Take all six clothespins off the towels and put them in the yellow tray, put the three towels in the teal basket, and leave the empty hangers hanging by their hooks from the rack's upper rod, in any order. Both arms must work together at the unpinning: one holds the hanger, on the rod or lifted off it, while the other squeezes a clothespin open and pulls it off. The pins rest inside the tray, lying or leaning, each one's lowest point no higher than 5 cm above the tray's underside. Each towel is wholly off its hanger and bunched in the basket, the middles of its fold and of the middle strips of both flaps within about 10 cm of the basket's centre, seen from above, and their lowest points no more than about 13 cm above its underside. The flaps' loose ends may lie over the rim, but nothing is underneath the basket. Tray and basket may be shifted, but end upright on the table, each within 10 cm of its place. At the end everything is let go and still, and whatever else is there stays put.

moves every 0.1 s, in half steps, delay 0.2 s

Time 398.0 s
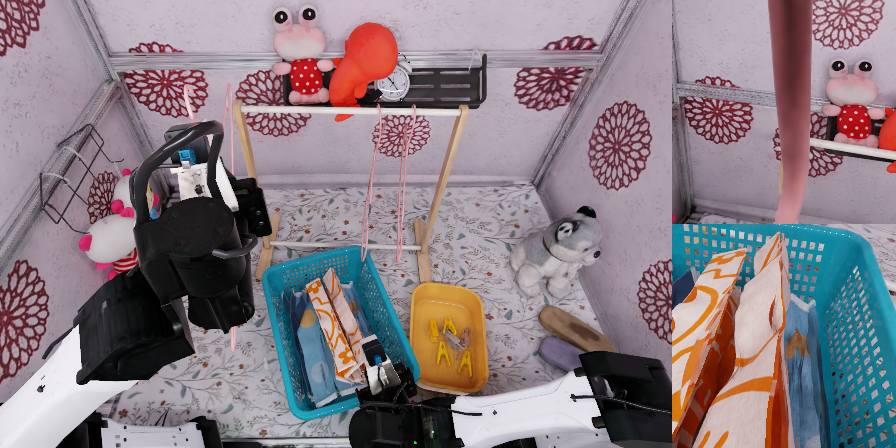C550 R516689326474537589593486533005 L464579343479498598598497521004

R488496495498498505495
R488494495499498507496
R488492495499498507496
R488492495499498507496
R488492495499498507496
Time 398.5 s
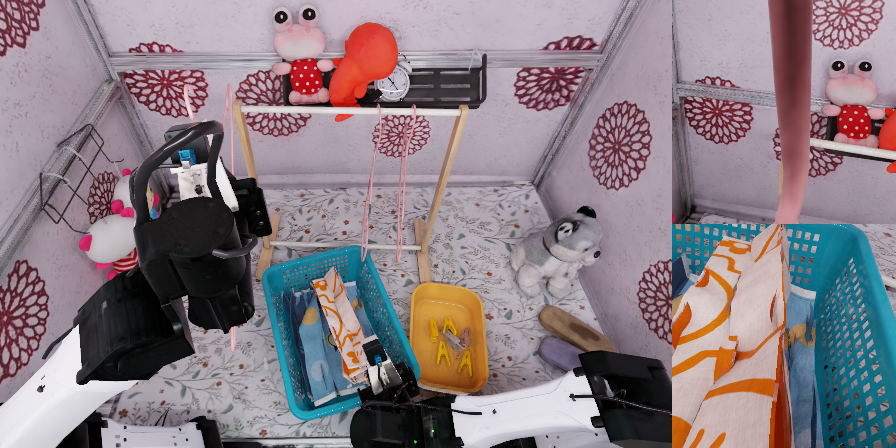C550 R517690326475538589593484534005 L464579343479498598598497521004

R489494497
R492494498
R493494499
R495494498
R497494499
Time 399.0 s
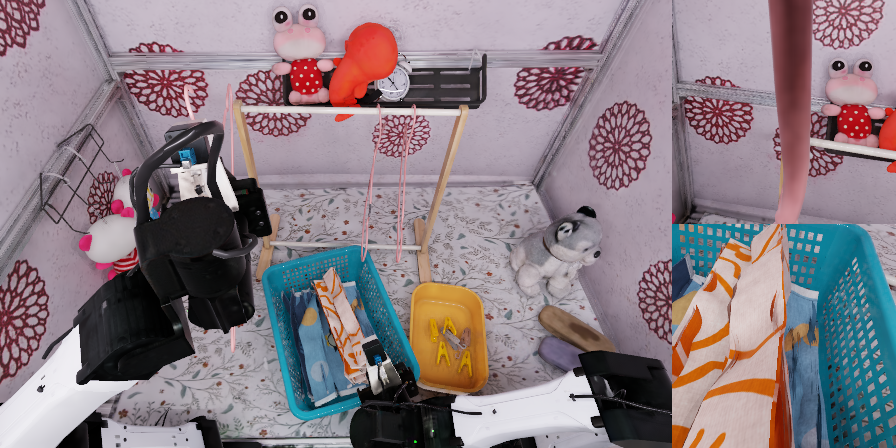C550 R516690326474538588593485534005 L464579343479498598598497521004

R498494501
R499494503
R499496503
R500496500
R500494500
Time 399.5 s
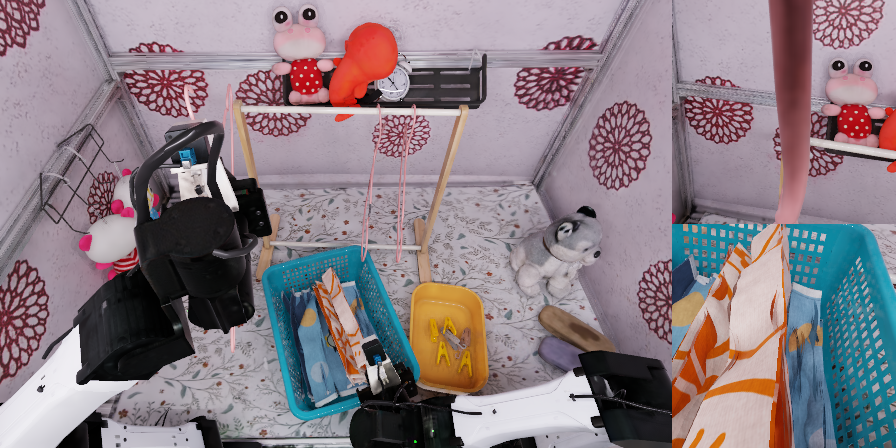C550 R515690326473539588593486534005 L464579343479498598598497521004

R501496502
R501496502
R501496502
R501496502
R501496502502502499536 L499526514496506500497
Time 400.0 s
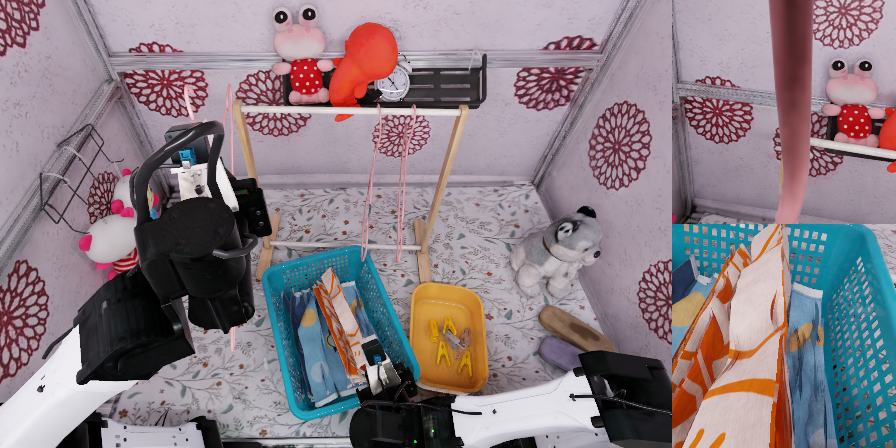C550 R515690326473539588593486535005 L464579343479498598598497521004

R501496502502502499536 L498554529490510499497
R502490504503502501524 L497576540485516497497
R498482505506504506500 L502556529488516495497
R500468496507504508500 L508556527487520493497
R503456485507504508500 L510560531486522492497
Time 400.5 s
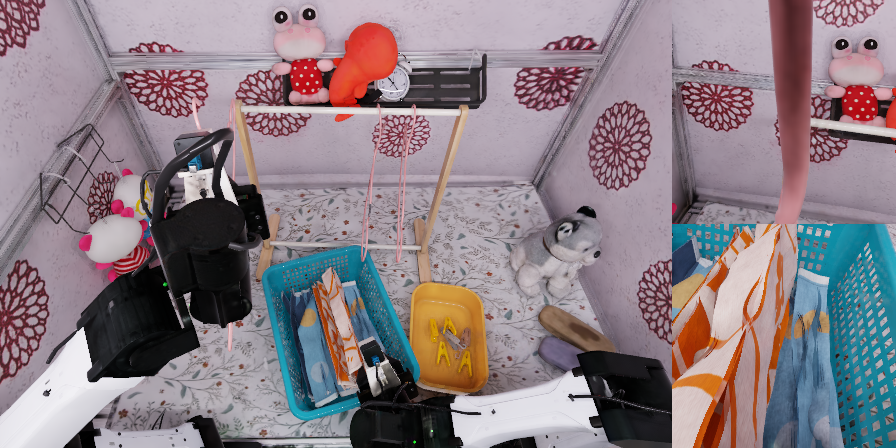C550 R516692325473542586592484537040 L462588347481503598598499519004

R510446476506504506500 L503574539484522493497
R513452482506506506500 L507554528489520492497
R520452482507506505500 L515548531490522490497
R524452482506508503500 L516544537491522489497
R525446475506506503500 L509554545491520487497
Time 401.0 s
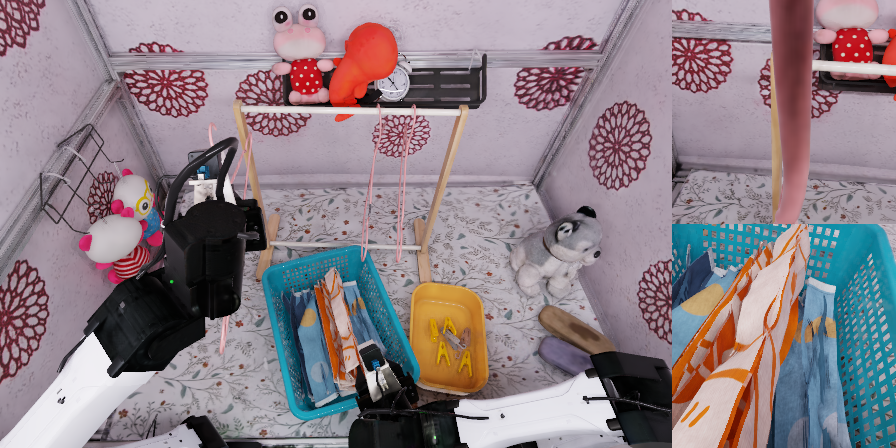C550 R515687322471542586592486538040 L461603354490515598600501510004

R521450484507506505500 L512534534496518489497
R533450489507504505500 L521522541498518488497
R544452494508502502500 L522512552499518487497
R547442490506500503500 L518522570496514489497
R536450494506500503500 L520518557498512492497
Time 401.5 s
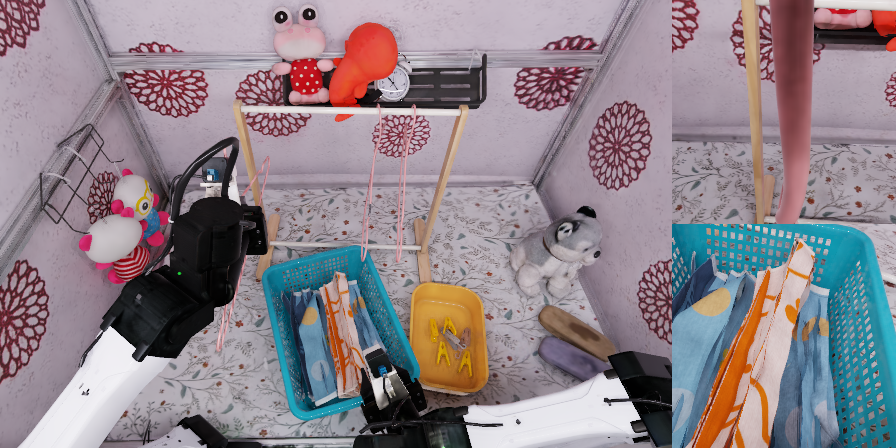C550 R517681317471542586592486538040 L461615361499527596600499502004

R542454502508498502500 L526508563499512494497
R551456506507496501500 L524494572502508495497
R562450509507492501500 L520488590502504495497
R551466506508492498500 L517474568506504494497
R554474507510490492500 L516466566509504495497
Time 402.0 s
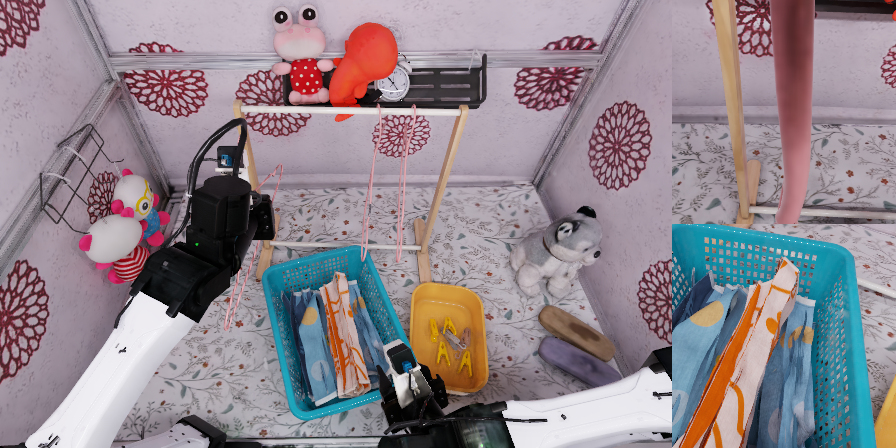C550 R524672316467541585591490540040 L464625373503537593600497498004

R557478507508488489500 L514458570509502495497
R561474507508486489500 L511458583510502497497
R568464508504484491500 L513472589506502499497
R574464509505482488500 L513482589504502500497
R561478507504484486500 L511474574506502499497
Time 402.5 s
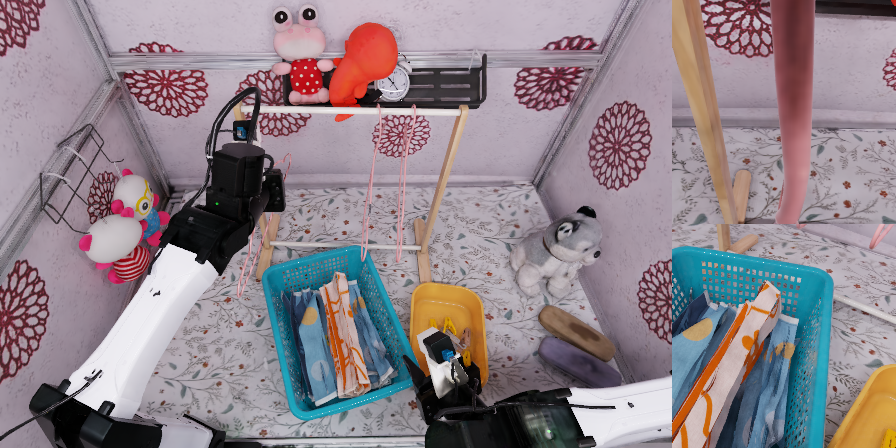C550 R534663317460538583588492546040 L466627388504542591600495498004

R538494506504488486500 L509474575506502499497
R515506503504494486500 L508476576506500499497
R503514501502496487500 L505476563507500501497
R500510500502498492500 L503494555508500502497
R501508502 L501504547510502501497
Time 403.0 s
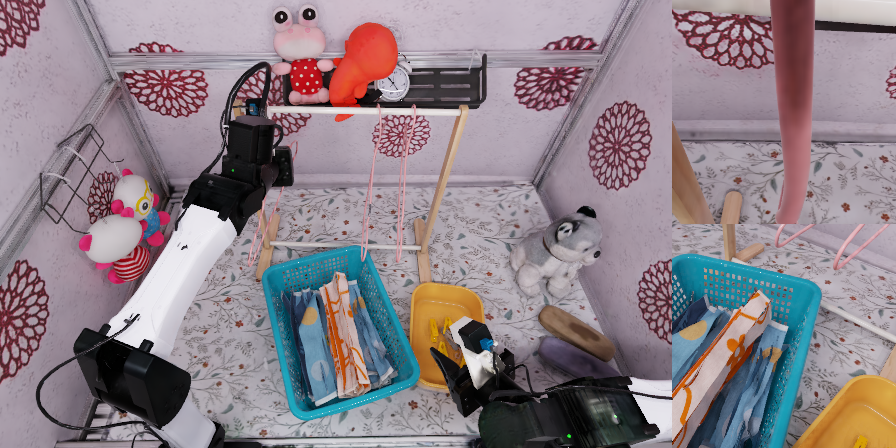C550 R542657318454538580584491553040 L469627403504544590600494498004

R501506502 L501496543512500500497
R501506502 L501500538518500499497
R501506502 L500506530518500499497
R501504502 L500506525520500498497
L499482519521500497497
